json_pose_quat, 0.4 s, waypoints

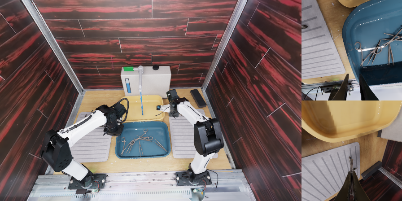R 406 -229 122, 44 -9 -89, 88 -14 45, 5. L 232 152 127, -1 3 -100, -21 -98 -2, 22. Camera -125 -57 894, 63 -1 -77, -3 -100 0
{"right": {"position": [0.406, -0.229, 0.122], "rotation": [0.182, 0.742, 0.629, 0.143], "gripper": 0.005}, "left": {"position": [0.232, 0.152, 0.127], "rotation": [0.012, -0.994, 0.108, 0.008], "gripper": 0.022}}

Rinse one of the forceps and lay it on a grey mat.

{"right": {"position": [0.375, -0.288, 0.110], "rotation": [0.075, 0.730, 0.675, 0.080], "gripper": 0.000}, "left": {"position": [0.242, 0.106, 0.118], "rotation": [0.006, -0.959, 0.283, 0.003]}}
